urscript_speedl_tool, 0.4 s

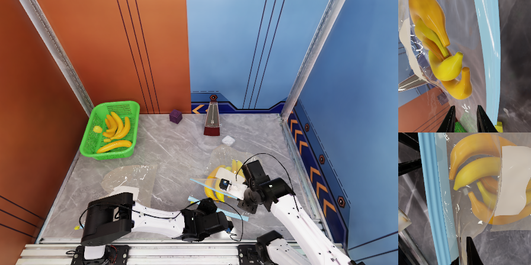R 160 758 307, -19 94 28, 40 -19 90, 7. L 36 823 317, 25 60 76, -40 78 -48, 26. Camera 880, 0 76 65, 100 0 0

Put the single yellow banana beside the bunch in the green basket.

speedl(in_tool([-0.001, 0.000, 0.001, 0.00, 0.00, 0.00]), a=5) # right
rq_move(255) # right
speedl(in_tool([0.008, 0.004, 0.016, 0.04, -0.07, -0.05]), a=5) # left
rq_move(184) # left
